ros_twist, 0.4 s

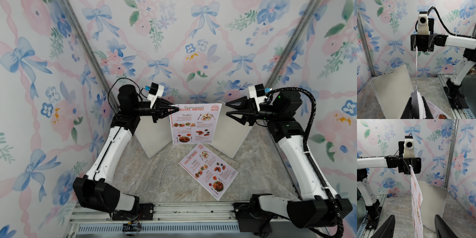R 278 -130 464, 16 99 0, 99 -16 -2, 50. L 294 79 454, -1 -100 0, -100 1 2, 8. Camera -116 64 885, 64 1 -77, -1 -100 -2

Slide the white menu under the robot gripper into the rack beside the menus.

right_twist: {linear: {x: 0.024, y: 0.065, z: 0.009}, angular: {x: 0.00, y: 0.02, z: 0.19}}
right_gripper: {position: 0.037}
left_twist: {linear: {x: 0.000, y: 0.000, z: 0.000}, angular: {x: 0.00, y: 0.00, z: 0.00}}
left_gripper: {position: 0.000}
